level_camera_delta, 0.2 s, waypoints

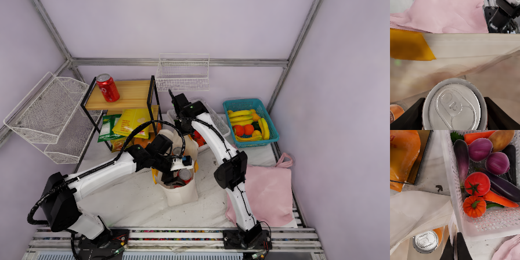R -40 674 535, -12 92 37, 93 -3 37, 3. L -45 716 319, 69 72 -11, -7 -8 -99, 66. Camera 883, 0 78 63, 100 -1 0

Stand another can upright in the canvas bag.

R500500500500500500497 L500500501500500500513
